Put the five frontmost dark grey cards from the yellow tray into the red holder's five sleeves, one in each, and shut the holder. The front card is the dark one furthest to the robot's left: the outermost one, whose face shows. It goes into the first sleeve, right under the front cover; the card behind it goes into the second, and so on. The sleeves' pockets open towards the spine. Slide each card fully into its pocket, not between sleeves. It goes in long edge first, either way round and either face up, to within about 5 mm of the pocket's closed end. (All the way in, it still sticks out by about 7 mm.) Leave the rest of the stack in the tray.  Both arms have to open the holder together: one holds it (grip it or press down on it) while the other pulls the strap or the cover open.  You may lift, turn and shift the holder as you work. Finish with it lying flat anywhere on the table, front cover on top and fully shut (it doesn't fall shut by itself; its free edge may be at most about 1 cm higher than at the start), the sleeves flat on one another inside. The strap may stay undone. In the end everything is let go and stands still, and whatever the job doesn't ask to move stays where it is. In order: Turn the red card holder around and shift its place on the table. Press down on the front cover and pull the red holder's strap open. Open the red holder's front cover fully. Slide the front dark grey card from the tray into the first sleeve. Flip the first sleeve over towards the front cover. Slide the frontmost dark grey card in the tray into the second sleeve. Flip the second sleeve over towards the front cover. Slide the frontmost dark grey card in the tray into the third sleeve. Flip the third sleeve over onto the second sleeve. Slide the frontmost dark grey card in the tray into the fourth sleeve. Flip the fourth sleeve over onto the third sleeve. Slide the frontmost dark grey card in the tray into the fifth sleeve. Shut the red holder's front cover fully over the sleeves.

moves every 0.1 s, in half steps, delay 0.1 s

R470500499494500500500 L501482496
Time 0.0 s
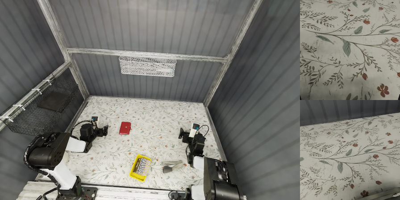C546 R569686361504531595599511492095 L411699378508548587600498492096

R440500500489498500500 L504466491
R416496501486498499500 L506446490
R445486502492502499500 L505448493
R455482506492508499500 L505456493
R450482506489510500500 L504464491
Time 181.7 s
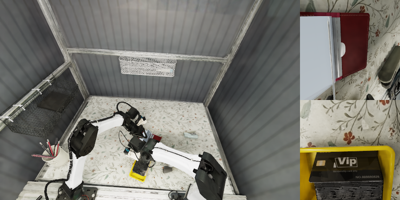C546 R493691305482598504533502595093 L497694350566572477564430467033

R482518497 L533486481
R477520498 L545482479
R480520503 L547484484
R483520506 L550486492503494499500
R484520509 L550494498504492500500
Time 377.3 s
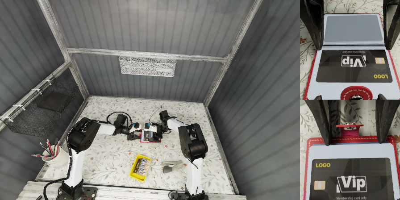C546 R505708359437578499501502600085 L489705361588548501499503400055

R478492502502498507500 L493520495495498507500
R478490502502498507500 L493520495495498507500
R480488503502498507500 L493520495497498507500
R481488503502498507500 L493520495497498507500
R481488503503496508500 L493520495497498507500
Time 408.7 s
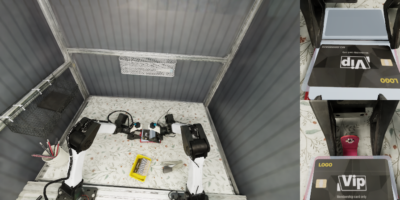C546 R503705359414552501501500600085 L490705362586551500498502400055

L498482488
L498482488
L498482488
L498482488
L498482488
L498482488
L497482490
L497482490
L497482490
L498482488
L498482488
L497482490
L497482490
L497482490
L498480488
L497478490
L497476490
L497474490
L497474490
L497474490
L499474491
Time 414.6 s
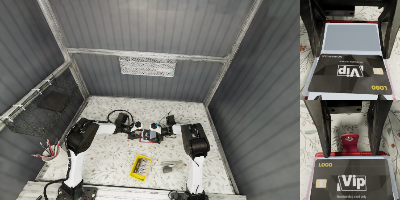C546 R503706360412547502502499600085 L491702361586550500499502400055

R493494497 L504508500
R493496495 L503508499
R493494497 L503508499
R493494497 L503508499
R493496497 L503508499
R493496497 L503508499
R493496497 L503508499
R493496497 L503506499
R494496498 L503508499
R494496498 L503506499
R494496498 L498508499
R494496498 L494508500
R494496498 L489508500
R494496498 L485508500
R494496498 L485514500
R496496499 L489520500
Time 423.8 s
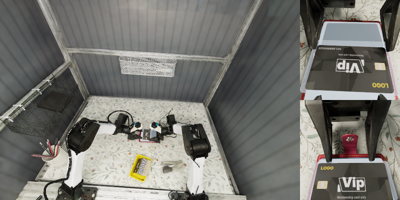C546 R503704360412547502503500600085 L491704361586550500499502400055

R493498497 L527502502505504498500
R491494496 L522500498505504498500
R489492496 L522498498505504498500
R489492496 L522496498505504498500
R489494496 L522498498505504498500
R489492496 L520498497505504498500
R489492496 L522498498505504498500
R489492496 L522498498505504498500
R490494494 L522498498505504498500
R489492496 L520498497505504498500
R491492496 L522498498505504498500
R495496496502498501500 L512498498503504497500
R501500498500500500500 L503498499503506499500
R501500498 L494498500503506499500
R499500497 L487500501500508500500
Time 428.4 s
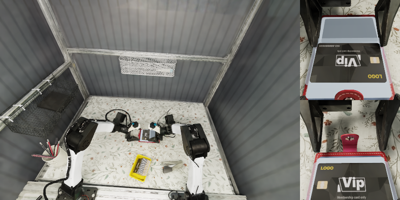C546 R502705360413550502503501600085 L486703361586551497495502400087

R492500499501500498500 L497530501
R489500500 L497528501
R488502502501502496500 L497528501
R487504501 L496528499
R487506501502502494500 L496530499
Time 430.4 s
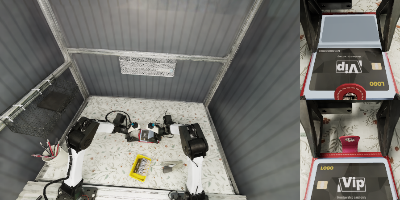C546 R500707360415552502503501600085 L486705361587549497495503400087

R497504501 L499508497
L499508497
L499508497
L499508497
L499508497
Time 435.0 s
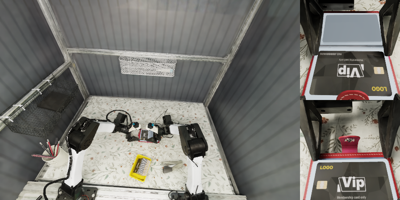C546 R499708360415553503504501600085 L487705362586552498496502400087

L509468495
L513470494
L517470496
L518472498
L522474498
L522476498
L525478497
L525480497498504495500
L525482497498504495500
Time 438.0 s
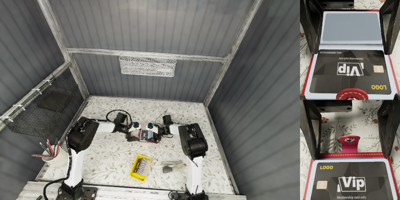C546 R499708360415553503504501600085 L487705362585552498496502400087

L493474495498504495500
L495472496
L495470496
L495470496
L495470496
L495470496
L495470496
L497470497
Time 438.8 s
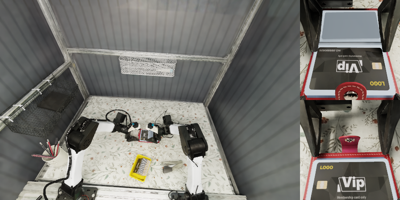C546 R499708360415553503504501600085 L485705362585553497495502400087

L504468500500502494500
L512466503506502491500
L515466506507502492500
L514468508508502490500
L512474507507502492500
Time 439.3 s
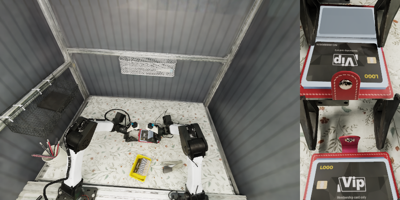C546 R499708360415553503504501600085 L484705361584554495495499400087

L510482506505502493500
L509488506505502493500
L507490505504502495500
L505494504
L503496503
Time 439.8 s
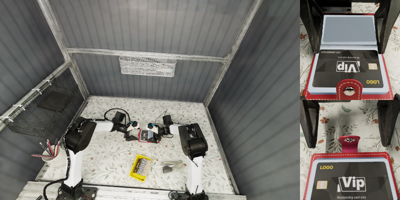C546 R499708360415553503504501600085 L485702361586551496495501400087

hold
hold
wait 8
L510504497
L520504497
L529506498
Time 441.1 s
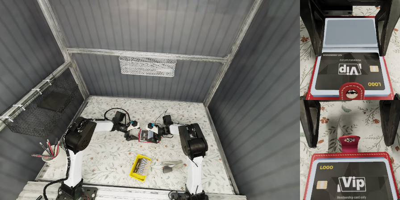C546 R499708360415553503504501600085 L485701362586551496494502400087

L530508501
L520512504
L510520506499494504500
L506528507499494504500
L503532508498494506500
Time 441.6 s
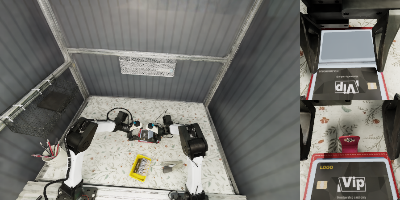C546 R499708360415553503504501600085 L490699361587549495493503400087

L502538505498496506500
L499544504497496507500
L499548504497496507500
L499548504497496507500
L499548504498496506500
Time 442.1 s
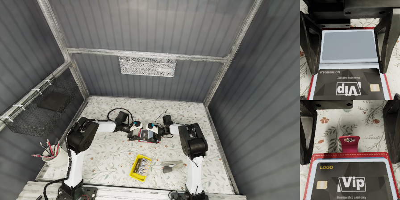C546 R499708360415553503504501600085 L491700361587548495493503400087

L497544503498496506500
L497540501498496506500
L496536500497496507500
L496536499495496507500
L494536498495496507500
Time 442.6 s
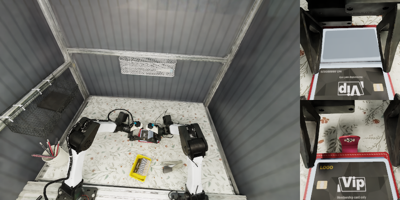C546 R499708360415553503504501600085 L491702362588548496493504400087

L494536498495496507500
L494534498495496507500
L497524497496496505500
L497516497
L497516497
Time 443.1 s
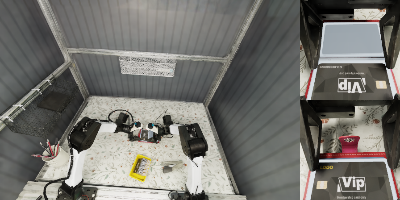C546 R499708360415553503504501600085 L491704362587549496494502400087

L497514497
L495514496
L495514496
L495514496
L495514496
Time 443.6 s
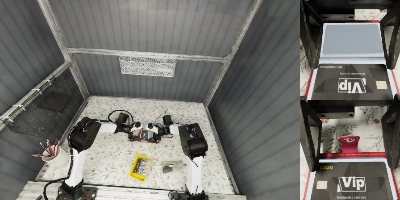C546 R499708360415553503504501600085 L491704362587549497495502400087

L495514496
L496512494
L496512494
L496512494
L496512494
R504500500501500498500 L496512494
R507498498501500496500 L496512494
R511498500500500494500 L496512494
R513496501501500492500 L496512494
R518496498501500492500 L496512494
R520496497500500489500 L496512494
R525496497501502487500 L496512494
R529496496501502487500 L495512496
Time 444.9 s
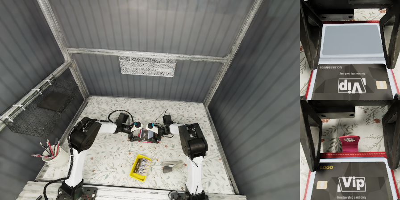C546 R500708360416554502503501600085 L491704362588548497495503400087

R534496496501502486500 L493512495
R537496498500502485500 L493512495
R535498499500502485500 L493512497
R532498500501504487500 L493512497
R530498499500504489500 L491512496496500505500
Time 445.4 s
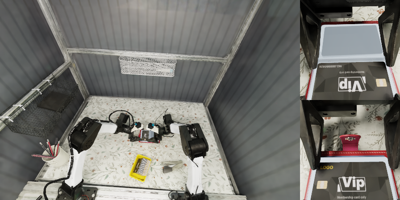C546 R501707359417556501501501600085 L492704361588548496494503400087

R530498501500504489500 L491512496496500505500
R530500501500506489500 L493512497496500505500
R528498500500506489500 L493512497496500505500
R525500501500506489500 L491512496496500505500
R521502502501504492500 L492512499
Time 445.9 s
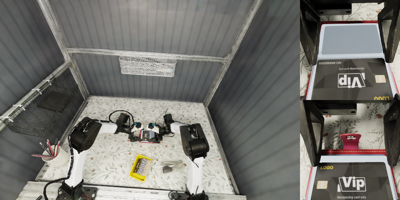C546 R502707359418557501502501600085 L492704361588548496493503400087

R516504504500504494500 L492512499
R511506504 L493510502
R500508504 L493506502
R494508504 L493506502
R496508505 L493506502
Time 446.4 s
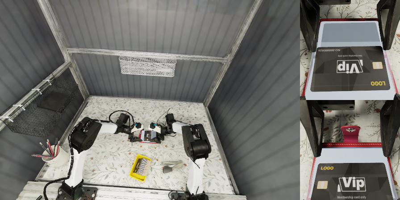C546 R505706359419559501503501600085 L492705360587549495493502400087

R494508504 L493506502
R494508504 L493506502
R496506505 L495506502
R498506506 L493506502
R500508504 L495506502
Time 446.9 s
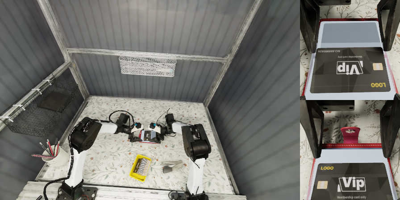C546 R505706359419559501503501600085 L492705360587549495493502400087

R501506503 L493506502
R504506501 L495506502
R506506502 L493506502
R504506501 L493506502
R504506501 L490494503
R504506501 L488484502
R504506501 L487476501499498504500
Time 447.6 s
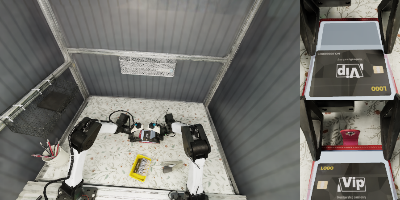C546 R504706359419559502503501600085 L492705360587549495493502400087

R504506501 L484476502499498504487
R504506501 L480476503499498504487
R504506501 L477476504499498502477
R504506501 L478474506500496500485
R504506501 L479474509498496499492
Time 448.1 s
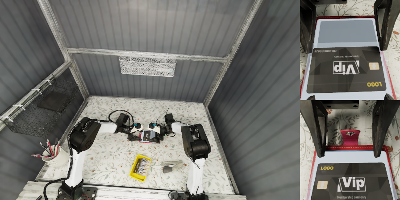C546 R504706359419559502503501600085 L491705360586551494492502400064

R504504501 L484474507
R502502501502500505500 L488476508
R500500500502502512500 L493474506
R497496501502502516500 L493476506
R496494500502502518500 L493476506
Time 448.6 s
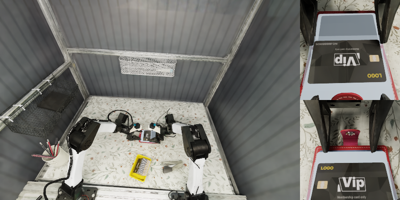C546 R504706359417556502504501600085 L489705360585552494492502400061

R493492502503502519500 L493476506
R491488501503502520500 L493476506
R491488501502500516500 L493476506
R493490502503500510500 L493478506
R493488502502498507500 L493478506
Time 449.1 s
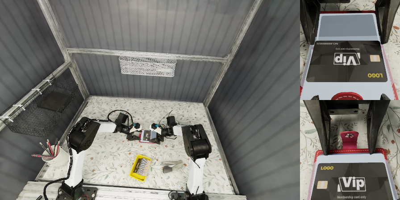C546 R504706358413549505506501600085 L489705360585552494492502400061

R493488502 L497480507
R493488502 L502480505
R496488500 L509480504504500495500
R496490500 L516474502507504492500
R496490500 L516474502510504491500
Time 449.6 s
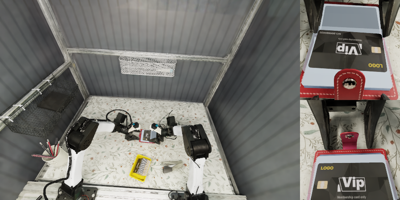C546 R504706359413548505506501600085 L486706360584554495496498400061

R496490500 L516474504510506491500
R496490500 L515476506510504491500
R496490500 L513478505509504493500
R496490500 L511482504507504494500
R496490500 L508488501504504495500
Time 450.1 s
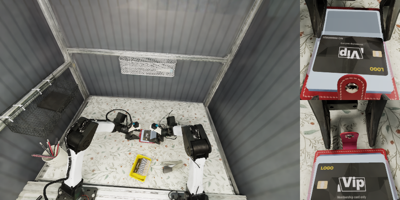C546 R504706359413548505506501600085 L487704361585553497496500400061

R496490500 L506492502
R494492498 L504494501
R494492498 L503496503
R494492498 L503498503
R494492498
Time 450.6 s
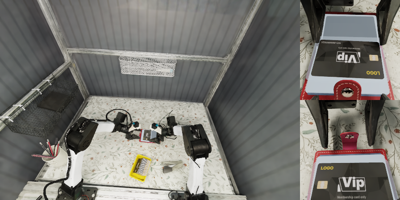C546 R504706359413548506507501600085 L487703361586552496495501400061

R495492496
R495492496 L498504499
R495492496 L498504499
R495492496 L498504499
R495492496 L498504499
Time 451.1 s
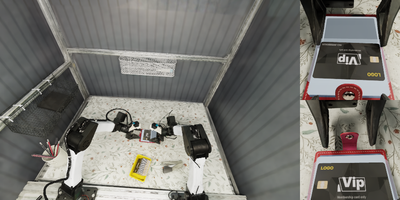C546 R504706359413548506507501600085 L487702361586551497495502400061

R497494497
R497494497
R497494497
R499494497
R498496499
R500496500
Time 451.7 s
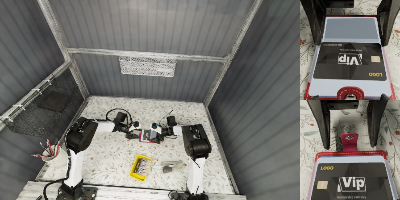C546 R504706359412547505506501600085 L487702361586551497495502400061

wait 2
R500492500 L501504498
R500486500 L503506499
R500480500 L503508499
R500472500 L504508500498500499500
R501474503 L504510500
R500474504 L504512500499502497500
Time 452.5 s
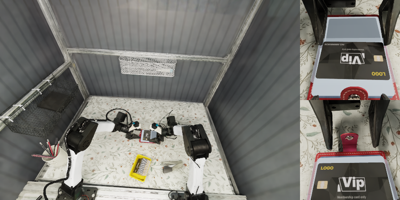C546 R504705358412547504506502600085 L487702361586551496495502400061

R500480506 L509512499
R500482506 L513514499
R500482506 L515514500
R500482506 L518512498
R500484506 L517510500
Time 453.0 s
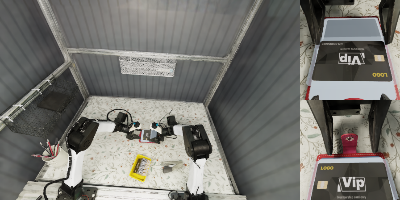C546 R504704358412547504506502600085 L489703361586551495493502400061

R500490504 L516508502
R501496503 L518508503
L517510505
L513512505
L507512505
